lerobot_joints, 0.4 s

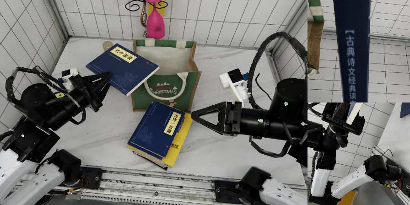R joints 47 37 55 -35 -31 57, 95 -78 342, 18 95 -25, 36 -30 -89, 18. L joints -25 24 31 -5 13 -99, 212 163 316, 79 -62 3, 6 12 99, 10. Camera -137 5 742, 54 5 -84, 9 -100 1
{"right_j1.pos": 46.6, "right_j2.pos": 36.7, "right_j3.pos": 55.5, "right_j4.pos": -35.4, "right_j5.pos": -31.4, "right_j6.pos": 57.2, "right_grip.pos": 20, "left_j1.pos": -24.6, "left_j2.pos": 23.5, "left_j3.pos": 30.5, "left_j4.pos": -4.9, "left_j5.pos": 13.3, "left_j6.pos": -98.8, "left_grip.pos": 10}

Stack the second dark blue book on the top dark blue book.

{"right_j1.pos": 55.3, "right_j2.pos": 48.9, "right_j3.pos": 74.3, "right_j4.pos": -66.0, "right_j5.pos": -8.5, "right_j6.pos": 20.4, "right_grip.pos": 0, "left_j1.pos": -12.5, "left_j2.pos": 27.9, "left_j3.pos": 25.0, "left_j4.pos": 0.1, "left_j5.pos": -12.6, "left_j6.pos": -105.2, "left_grip.pos": 0}
